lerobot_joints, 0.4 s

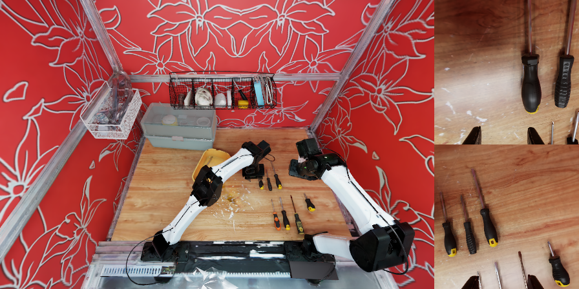R joints 13 74 67 -60 9 24, 292 -277 190, 42 -9 -90, -26 -97 -3, 37. L joints -49 145 138 -74 10 -44, 321 -108 68, -5 -21 -98, -10 -97 22, 38. Camera -124 78 890, 64 1 -77, 0 -100 -1
{"right_j1.pos": 12.5, "right_j2.pos": 73.6, "right_j3.pos": 66.8, "right_j4.pos": -59.5, "right_j5.pos": 8.7, "right_j6.pos": 24.4, "right_grip.pos": 40, "left_j1.pos": -48.8, "left_j2.pos": 145.5, "left_j3.pos": 138.2, "left_j4.pos": -74.4, "left_j5.pos": 10.2, "left_j6.pos": -43.8, "left_grip.pos": 41}

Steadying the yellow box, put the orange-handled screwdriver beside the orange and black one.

{"right_j1.pos": 29.0, "right_j2.pos": 79.1, "right_j3.pos": 66.7, "right_j4.pos": -57.2, "right_j5.pos": 18.4, "right_j6.pos": 47.1, "right_grip.pos": 39, "left_j1.pos": -42.9, "left_j2.pos": 135.1, "left_j3.pos": 128.7, "left_j4.pos": -77.5, "left_j5.pos": 3.0, "left_j6.pos": -30.8, "left_grip.pos": 31}
